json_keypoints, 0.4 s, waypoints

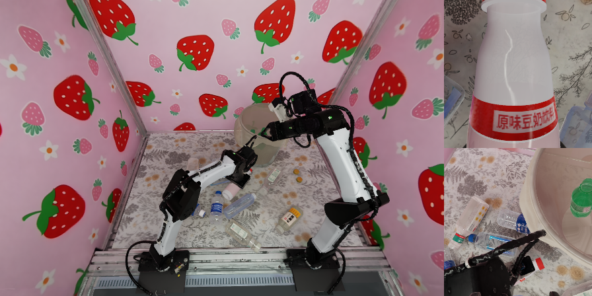R 374 -121 376, 49 50 -72, 44 -85 -29, 48. L 320 -19 89, 17 -14 -98, -64 -77 0, 52. Camera -118 62 883, 64 0 -77, -1 -100 -1
{"right": {"points": [315.3, -181.6, 462.3, 358.6, -92.7, 386.2, 388.6, -150.0, 366.4]}, "left": {"points": [299.5, -2.4, 206.1, 296.3, -46.6, 88.9, 342.8, 8.8, 89.0]}}

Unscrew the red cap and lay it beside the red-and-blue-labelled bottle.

{"right": {"points": [280.5, -178.7, 469.3, 319.6, -85.1, 396.6, 347.5, -142.0, 370.6]}, "left": {"points": [289.1, 26.6, 267.4, 292.0, -21.5, 153.2, 336.4, 21.9, 152.9]}}
